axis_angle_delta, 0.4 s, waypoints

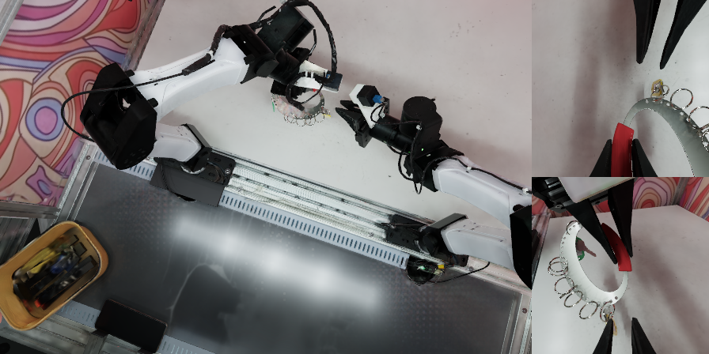R 211 2 121, 29 88 -38, 95 -31 0, 16. L 238 92 133, 24 -53 -81, -96 -2 -27, 19. Camera -113 76 882, 15 5 -99, 33 -95 0

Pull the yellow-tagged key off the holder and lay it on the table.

right position: -0.1 0.2 0.0; rotation: 0.47 0.32 -0.82 0.4; gripper: 1.5
left position: 0.5 -0.4 0.8; rotation: -0.51 -0.86 0.04 1.8; gripper: 0.0
